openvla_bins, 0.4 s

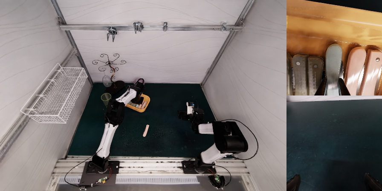R 334 130 951, -17 -34 92, 98 -4 17, 94. L -46 68 1046, 7 43 90, 95 24 -19, 19. Camera 872, 1 -64 -77

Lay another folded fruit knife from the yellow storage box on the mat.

128 128 128 128 128 128 255 128 130 130 129 129 128 84
